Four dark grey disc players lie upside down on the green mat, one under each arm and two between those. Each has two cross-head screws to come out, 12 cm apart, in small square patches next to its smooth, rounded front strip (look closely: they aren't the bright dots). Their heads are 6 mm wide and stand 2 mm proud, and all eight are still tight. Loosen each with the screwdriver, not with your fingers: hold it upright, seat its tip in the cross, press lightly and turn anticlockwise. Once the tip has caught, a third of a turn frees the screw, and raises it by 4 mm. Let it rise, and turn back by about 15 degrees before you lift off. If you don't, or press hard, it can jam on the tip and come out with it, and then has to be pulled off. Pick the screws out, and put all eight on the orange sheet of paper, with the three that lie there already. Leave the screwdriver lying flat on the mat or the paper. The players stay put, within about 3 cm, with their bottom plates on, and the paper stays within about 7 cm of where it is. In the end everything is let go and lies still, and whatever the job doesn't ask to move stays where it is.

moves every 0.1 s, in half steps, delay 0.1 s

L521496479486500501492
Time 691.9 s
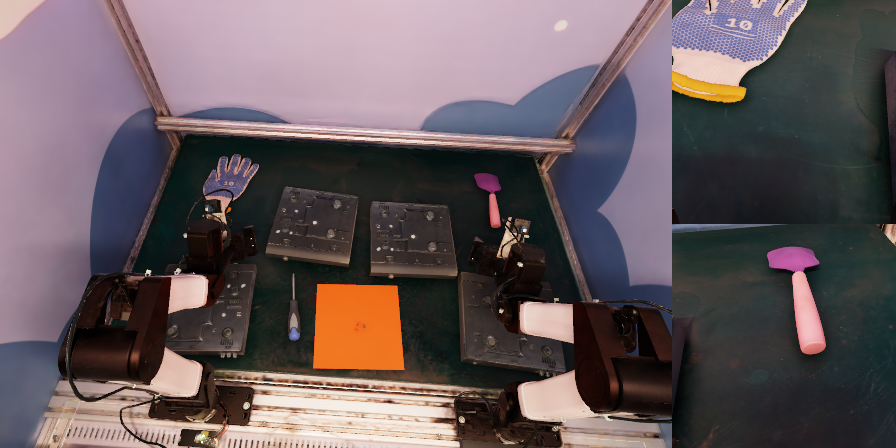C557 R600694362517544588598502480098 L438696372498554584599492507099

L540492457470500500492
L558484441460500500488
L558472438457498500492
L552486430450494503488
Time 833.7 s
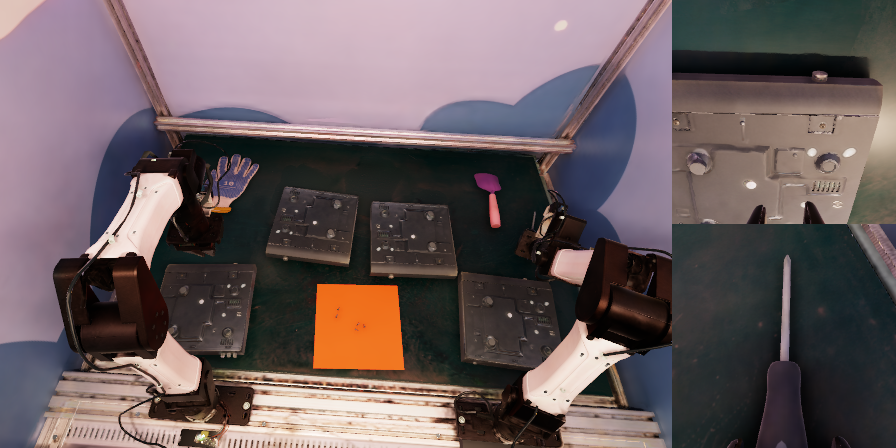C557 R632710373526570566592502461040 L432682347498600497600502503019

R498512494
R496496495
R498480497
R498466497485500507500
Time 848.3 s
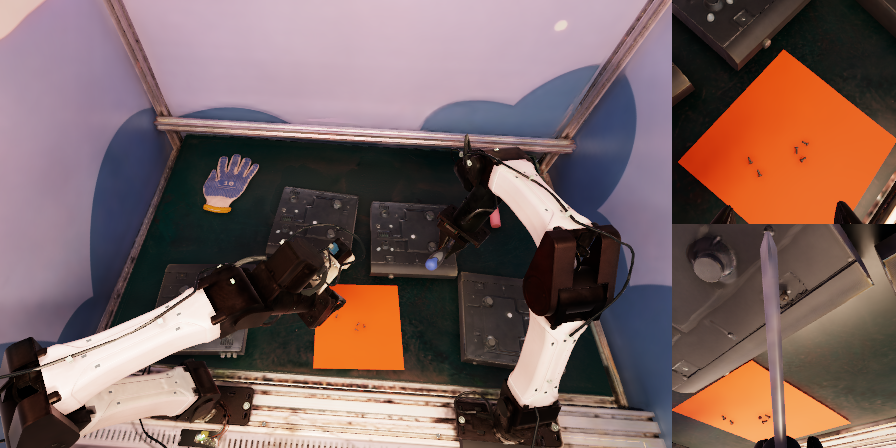C557 R559684347472594479570505429018 L504671319556575536561492421047

R412468464493518513490 L548478526540514477500
R414468463491518512490 L542482528541514478500
R412470461490518513490 L535474523533512480500
R414470463490518513490 L532462518527508482500
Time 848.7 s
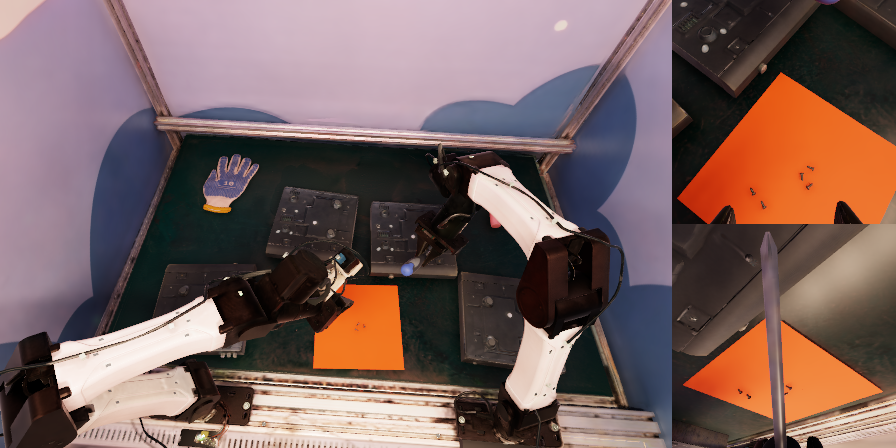C557 R547683342468592477567504425018 L507673320560569541557499418047

R418472465490518513490 L529458515519506483500
R440472475494514512490 L523466510516504485500
R450480478493514513490 L519470508513504487500
R458486482493516513490 L518474507511504489500
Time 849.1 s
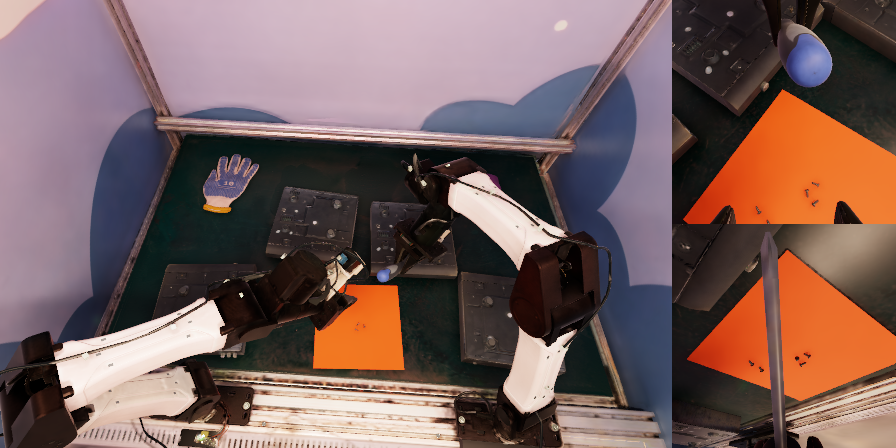C557 R535682337464589474562502421018 L509671322563564544555502417047

R458490482491514512490 L515478506510502490500
R463486485494510512490 L511482504507502492500
R471488492496508511490 L507488502504500495500
R480494493496508511490 L503492500
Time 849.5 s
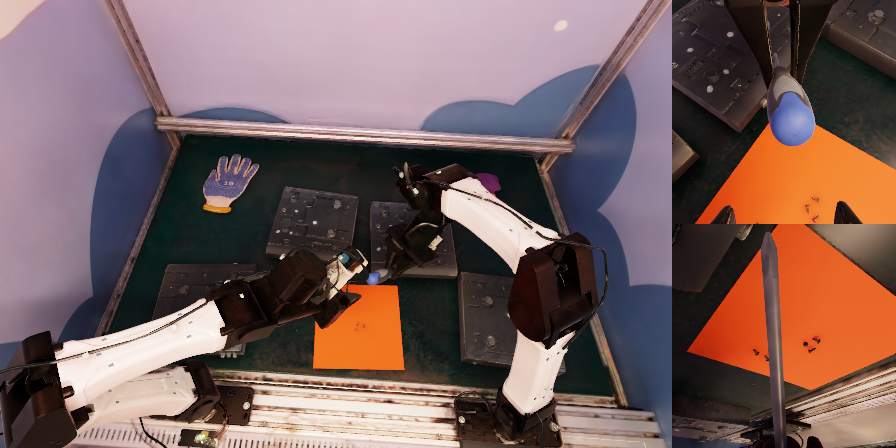C557 R530683335460587472558500418018 L511669322566560545554503416047

R484500492496508511490
R484500492496506511490
R484498492496506511490
R482496496497504510490
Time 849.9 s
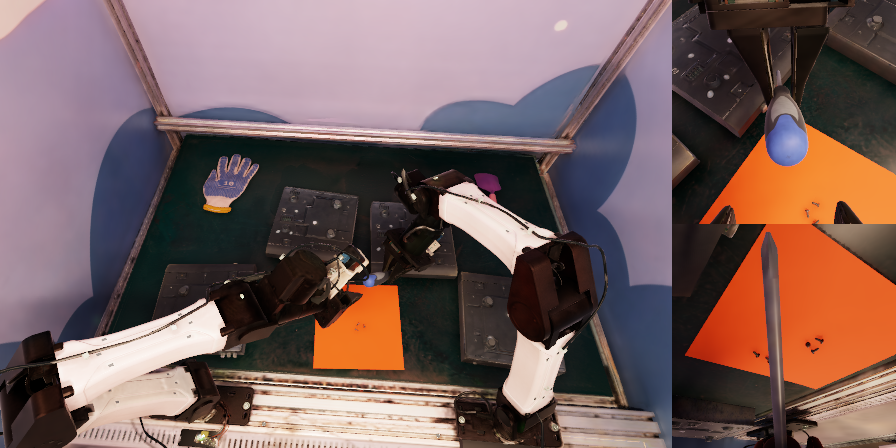C557 R529686334458586471555499417018 L511669322566560545554504416047

R482498493497504510490
R485494494497504510490
R489492496497502510490
R490486497499502508490
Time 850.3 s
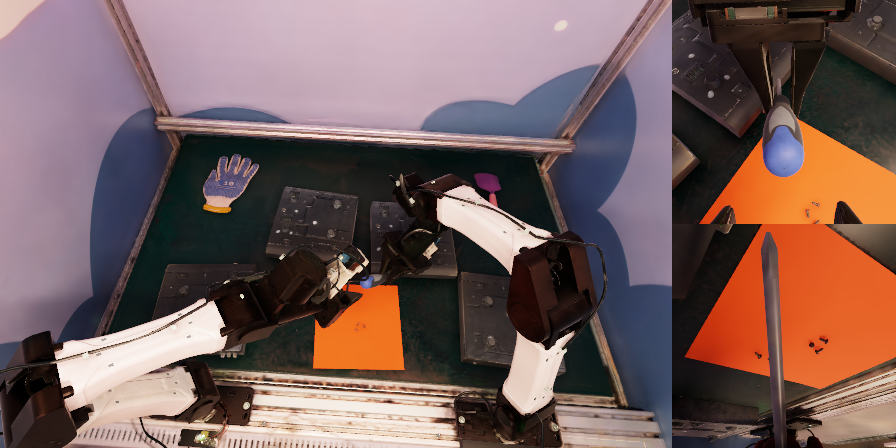C557 R528687333457585471554498416018 L511668322566560545554504416047

R492484499500500507490
R493484498499500506490
R495484496499500506490
R495486496499500506490
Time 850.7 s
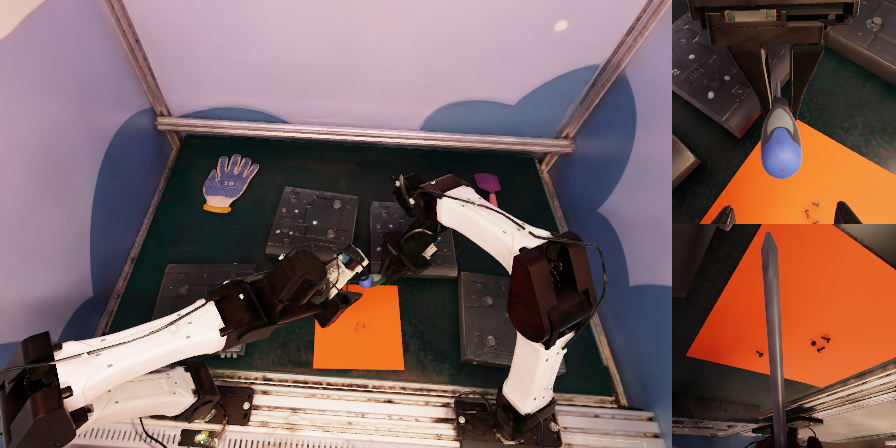C557 R528687333456585471554499416018 L511668322566560546554504416047

R496486498
R499488498
R499490498
R500492500
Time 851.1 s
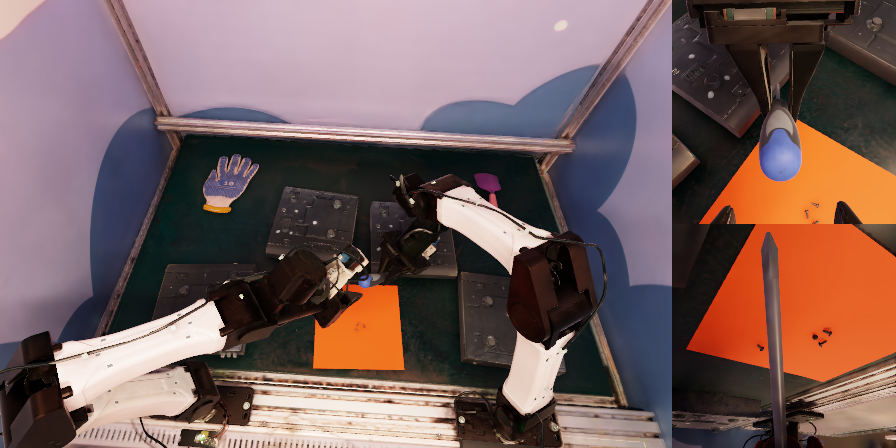C557 R527686333454584470554499416018 L511668322566560545555503416047

R500494500
hold
hold
hold
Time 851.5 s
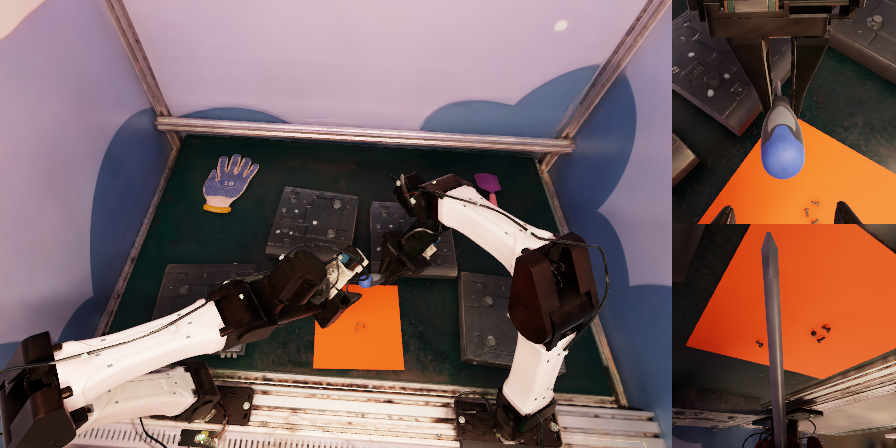C557 R527686333454584470554499416018 L511669322566560545555503416047

hold
hold
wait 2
L525510516502496503500
L546520527500494507500
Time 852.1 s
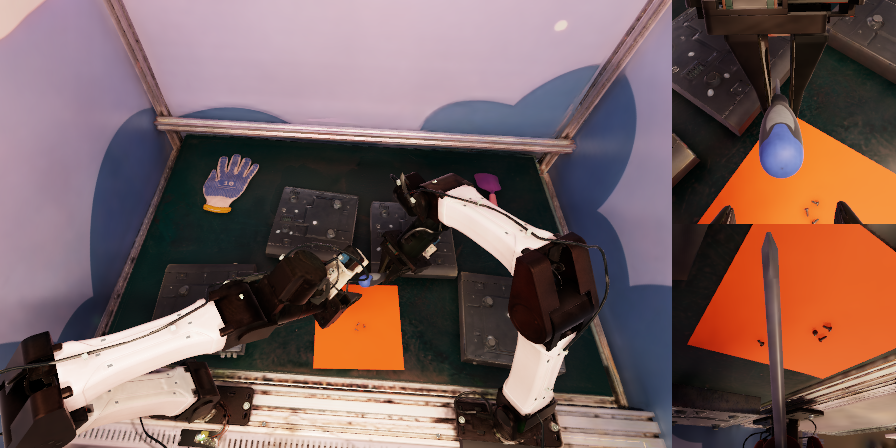C557 R527685333454584470554499416018 L511669322565560546555504416047

L557522535502492509500
L556514540504492502500
L548504539506494495500
L544502537507496492500
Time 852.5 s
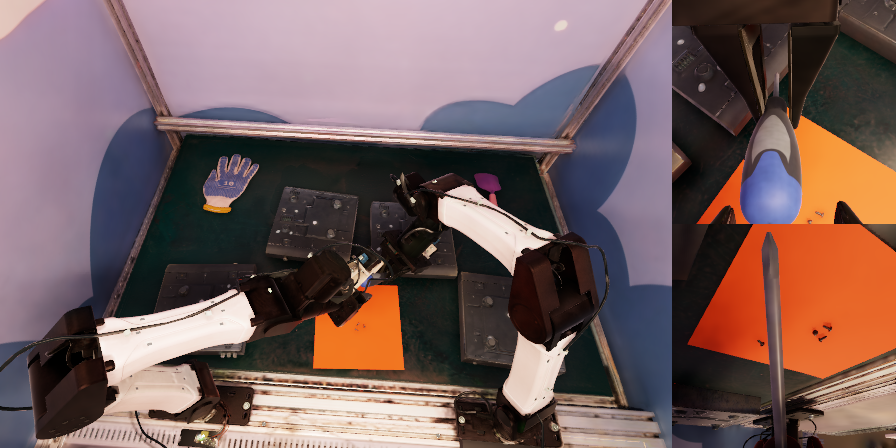C557 R527685333454584470554499416018 L518676326560566546556507418047

L535498529507496492500
L531496527505498491500
L528492526505498491500
L528496524504498492500
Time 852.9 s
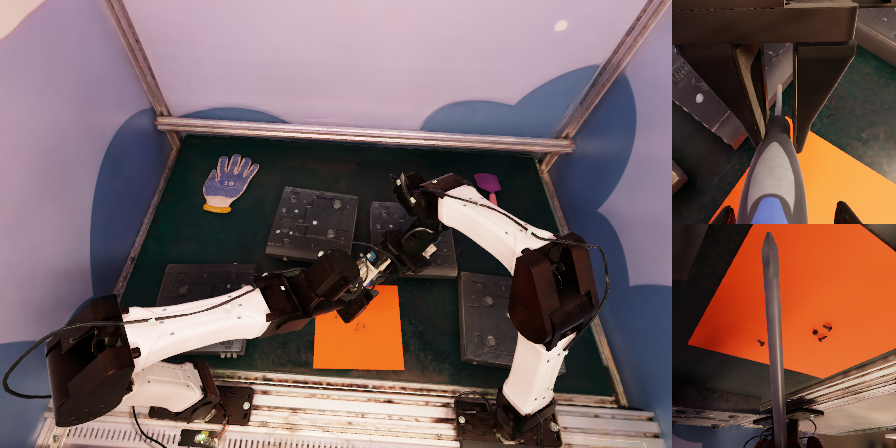C557 R527685333454584470554500416018 L521678328560565547557507418047

L527498522504498495500
L525498523504498495500
L525498526504498495500
L524498525504498495500
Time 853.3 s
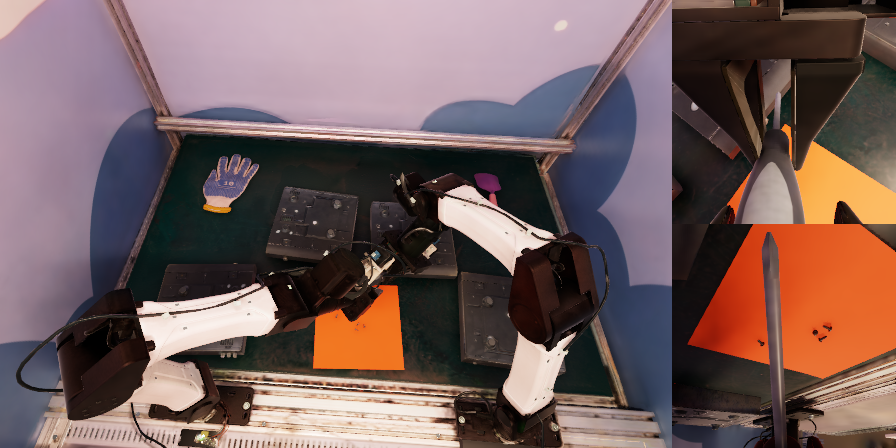C557 R527685333454584470554500416018 L523679329560565547557507418047

L520496520504498495500
L518492517504500495500
L514490515504498495500
L512490516504498495500
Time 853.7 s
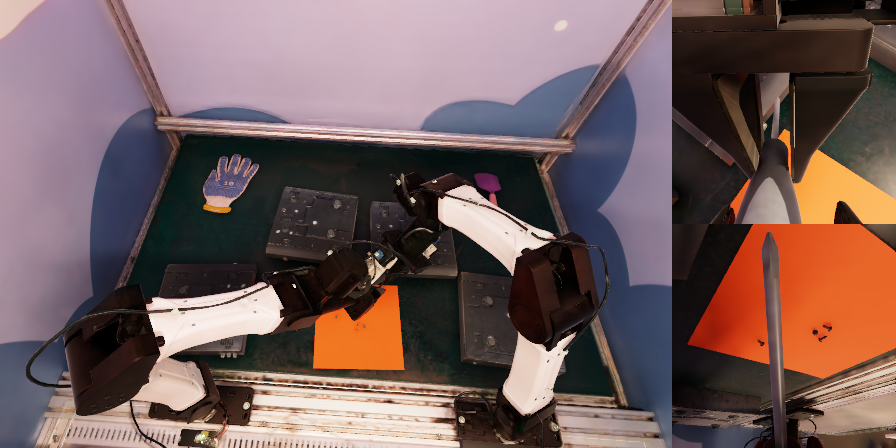C557 R527685333454584470554500416018 L524680330560564547557507418047

L511492514
L512492516502498496460
L510494513502500496460
L509494505502502496472
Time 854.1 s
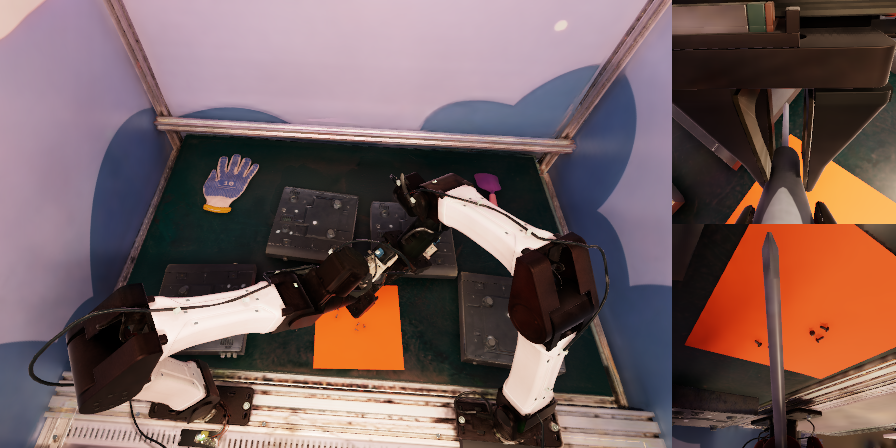C557 R527685333455584470554499416018 L525680331560564549558508419027

R497500502 L510494503502502496475
R497500502 L510494503502502496475
R497500502 L507492502502502496475
R496498501 L507492502
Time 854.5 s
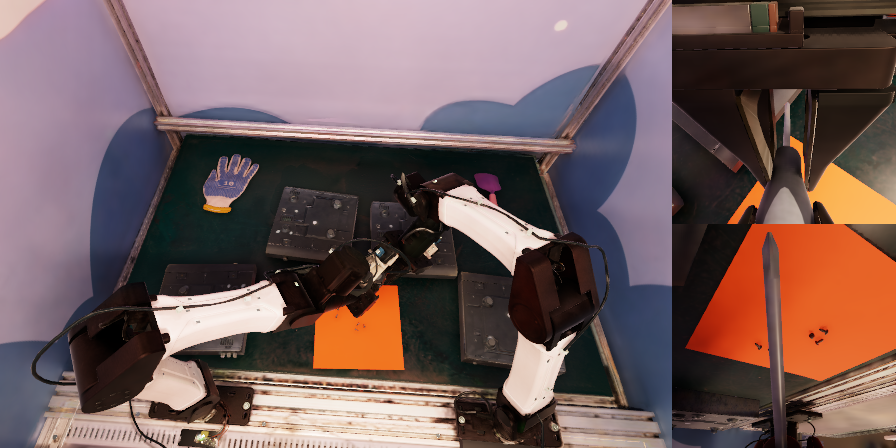C557 R528686333455584470554499416018 L525680332560564549558508419026

R494498502 L506492501
R496498501 L506492501
R496498501 L506492501
R494498499 L506492501
R494498499 L506494501
R496498498 L507492500
R496498498 L507492500
R496498498500500503522 L506494498
R496498498500500503522 L506492501
R496498498500500503519 L504494499
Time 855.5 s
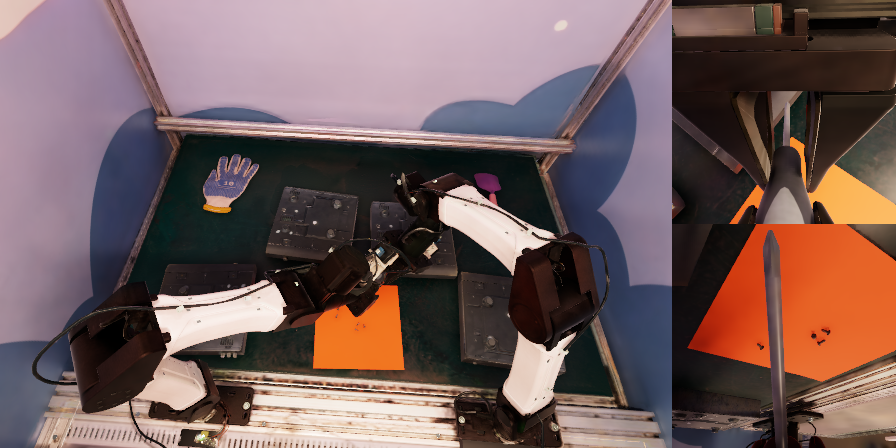C557 R526685333453583470554501416038 L527678332562561548557507418026

R508502501 L492506499
R511504501 L489510499498496507490
R511504501 L489510499498496507490
R522484509 L489510499498496507490
R532464516 L487510500499496506490
R540446520 L487510500496496505490
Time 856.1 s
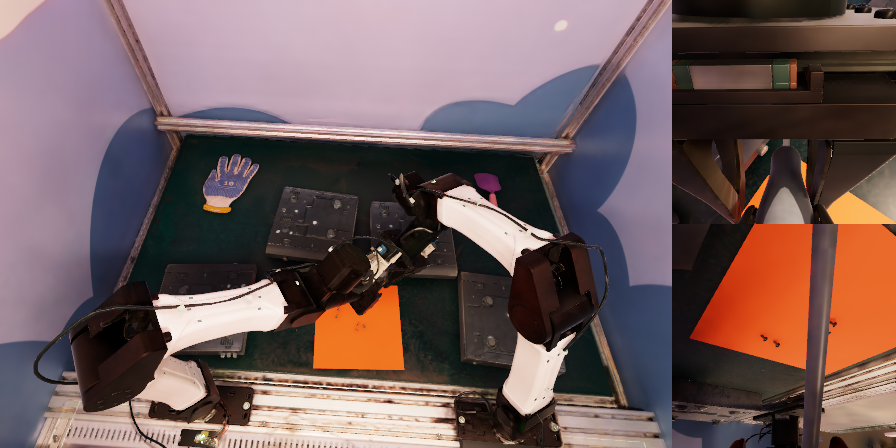C557 R526684334453583471554501416038 L527677332563561549557506418026

R547440519 L488514497496498505490
R569466508503494490500 L490514493496500505490
R591494493507486482500 L492512493
R607518481509482475500 L494508495
